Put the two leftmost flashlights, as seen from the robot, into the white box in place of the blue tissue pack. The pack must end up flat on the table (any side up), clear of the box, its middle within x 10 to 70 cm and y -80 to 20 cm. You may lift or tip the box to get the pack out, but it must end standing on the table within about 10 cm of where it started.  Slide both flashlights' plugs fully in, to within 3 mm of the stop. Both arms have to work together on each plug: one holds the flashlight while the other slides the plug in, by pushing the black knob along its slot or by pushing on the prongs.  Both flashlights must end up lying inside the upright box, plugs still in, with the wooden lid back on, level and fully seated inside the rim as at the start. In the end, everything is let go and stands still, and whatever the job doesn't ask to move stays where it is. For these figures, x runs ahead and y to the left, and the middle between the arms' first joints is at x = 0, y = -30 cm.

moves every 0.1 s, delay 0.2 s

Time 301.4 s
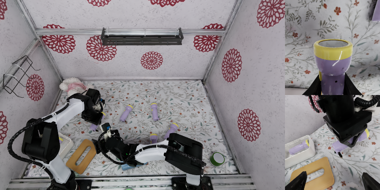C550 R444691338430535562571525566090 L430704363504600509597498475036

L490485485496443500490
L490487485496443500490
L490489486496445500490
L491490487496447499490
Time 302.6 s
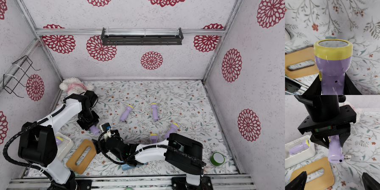C550 R444691338430535562571525566090 L426701354500600499571501571036

L497494498
L498496499
L499498500
L500498502
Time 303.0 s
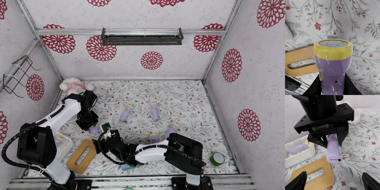C550 R444691338430535562571525566090 L425700353500600498569501572036

L501498502
L501499502
hold
hold
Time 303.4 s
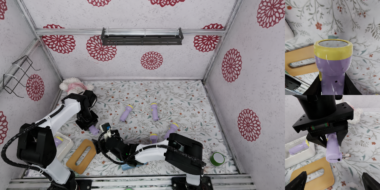C550 R444691338430535562571525566090 L425699353500600498569501573036

hold
R496503505
R491506510500499500500
R483513518499498500500
R477523523
R477527525
R479524521
